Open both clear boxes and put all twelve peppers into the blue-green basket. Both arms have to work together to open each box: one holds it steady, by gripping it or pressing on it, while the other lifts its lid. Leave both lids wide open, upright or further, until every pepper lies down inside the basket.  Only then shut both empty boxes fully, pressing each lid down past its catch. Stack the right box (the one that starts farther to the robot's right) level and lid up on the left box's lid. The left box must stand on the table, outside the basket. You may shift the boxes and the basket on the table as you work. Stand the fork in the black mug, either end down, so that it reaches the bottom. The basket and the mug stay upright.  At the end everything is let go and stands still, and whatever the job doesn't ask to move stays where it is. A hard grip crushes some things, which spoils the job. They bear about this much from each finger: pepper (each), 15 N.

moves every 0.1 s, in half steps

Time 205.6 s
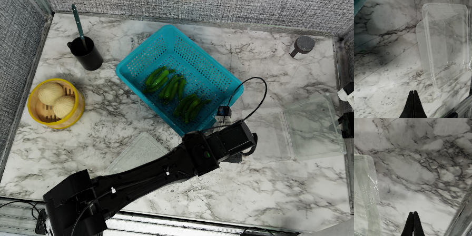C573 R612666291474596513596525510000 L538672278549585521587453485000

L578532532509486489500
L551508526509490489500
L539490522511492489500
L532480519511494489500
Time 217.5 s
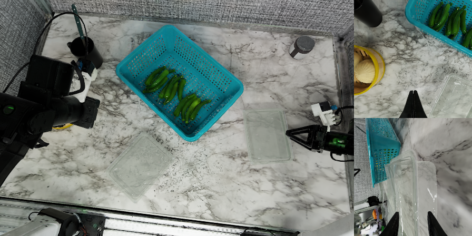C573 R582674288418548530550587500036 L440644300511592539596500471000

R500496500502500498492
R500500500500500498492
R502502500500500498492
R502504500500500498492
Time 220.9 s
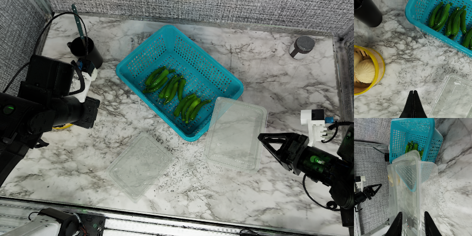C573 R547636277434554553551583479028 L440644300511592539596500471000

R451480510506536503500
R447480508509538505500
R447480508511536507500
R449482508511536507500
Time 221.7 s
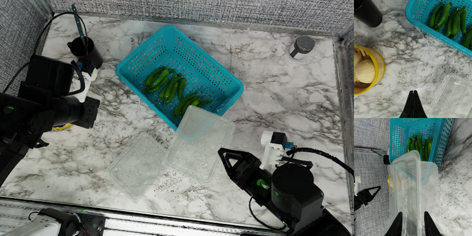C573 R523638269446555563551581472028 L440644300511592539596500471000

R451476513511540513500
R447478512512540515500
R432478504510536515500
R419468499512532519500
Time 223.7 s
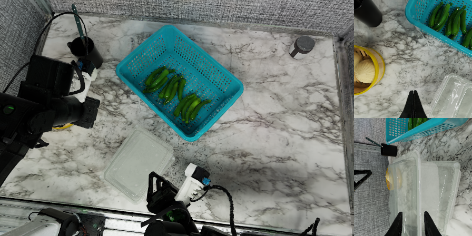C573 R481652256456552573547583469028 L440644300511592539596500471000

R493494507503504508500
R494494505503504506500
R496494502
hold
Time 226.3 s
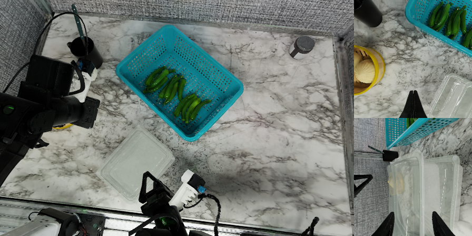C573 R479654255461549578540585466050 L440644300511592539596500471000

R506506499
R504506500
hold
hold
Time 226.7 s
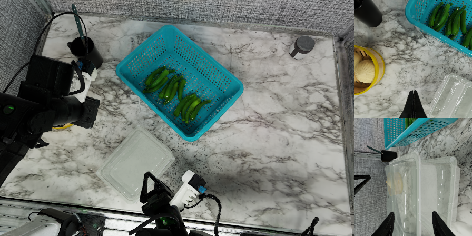C573 R479655255462550578541585466050 L440644300511592539596500471000

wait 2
R509500491500502500500
R518502482500504498500
R514504464498496498500
R509498455494490501500
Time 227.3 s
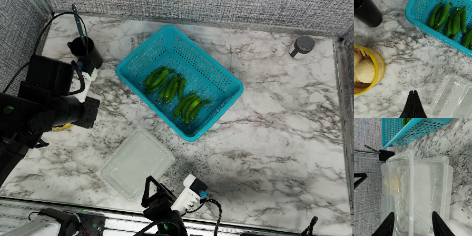C573 R481657251463551578544583466050 L440644300511592539596500471000

R503490439486472502500
R500488430480456502500
R502480429474442503500
R500476430472430503500
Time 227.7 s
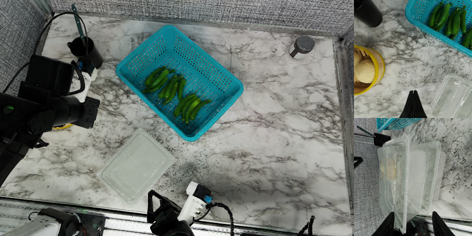C573 R482656243452556568548581467050 L440644300511592539596500471000

R504472443472428505500
R507472455474428505500
R509472469481438506500
R507470473487446510500
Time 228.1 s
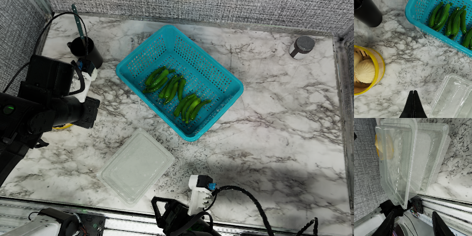C573 R486651239433561543555579472050 L440644300511592539596500471000

R504474477491460509500
R502474484495470509500
R496478484497478508500
R494478487497484508500
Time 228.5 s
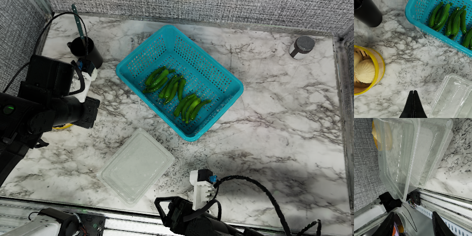C573 R487650239429562534557578475050 L440644300511592539596500471000

R493478489499488508500
R493478493499492508500
R493476493501492510500
R493476495501494510500
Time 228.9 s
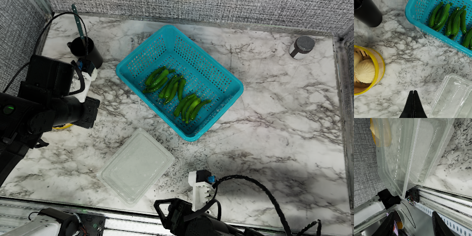C573 R487650237428562530558578477050 L440644300511592539596500471000

R494476497501496510500
R494482501501498508500
R494488503
R494490503
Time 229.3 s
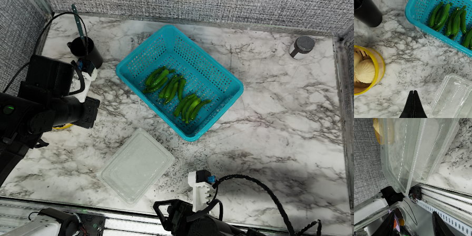C573 R487648237426560529556580477050 L440644300511592539596500471000

R496492500
R498494500
R498496502
hold
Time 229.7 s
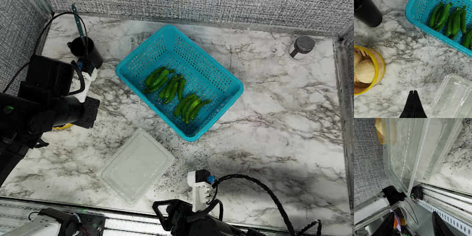C573 R486647237425559529555581478050 L440644300511592539596500471000

hold
hold
hold
hold
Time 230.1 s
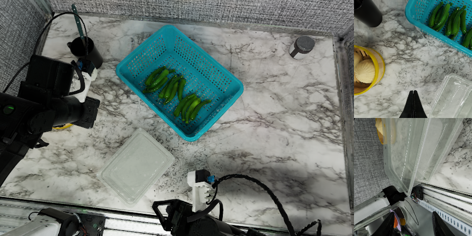C573 R486647237425559529555581478050 L440644300511592539596500471000

hold
hold
hold
hold
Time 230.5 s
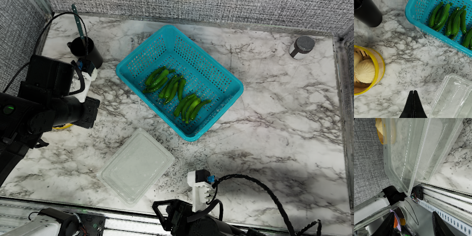C573 R486647237425559529555581478050 L440644300511592539596500471000

hold
hold
hold
hold
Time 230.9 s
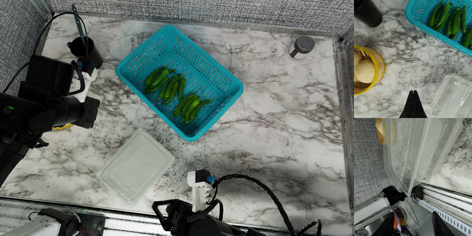C573 R486647237425559529555581478050 L440644300511592539596500471000

done
